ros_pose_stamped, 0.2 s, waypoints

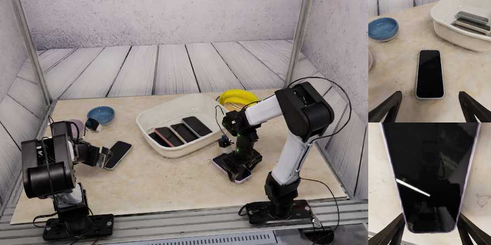R 182 -226 21, 0 1 -100, 50 -87 -1, 75. L 268 268 88, 70 -42 -58, -51 -86 2, 86. Camera -614 38 865, 79 -6 -60, -9 -100 -1
right_pose: {position: {x: 0.1819, y: -0.2256, z: 0.0210}, orientation: {x: -0.967, y: -0.256, z: 0.001, w: 0.004}}
right_gripper: {position: 0.0751}
left_pose: {position: {x: 0.2677, y: 0.2680, z: 0.0883}, orientation: {x: 0.859, y: -0.230, z: 0.439, w: 0.127}}
left_gripper: {position: 0.0862}

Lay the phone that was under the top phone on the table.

right_pose: {position: {x: 0.1873, y: -0.2232, z: 0.0219}, orientation: {x: -0.967, y: -0.256, z: -0.013, w: 0.008}}
right_gripper: {position: 0.0342}
left_pose: {position: {x: 0.2677, y: 0.2680, z: 0.0883}, orientation: {x: 0.860, y: -0.230, z: 0.438, w: 0.128}}
left_gripper: {position: 0.0872}
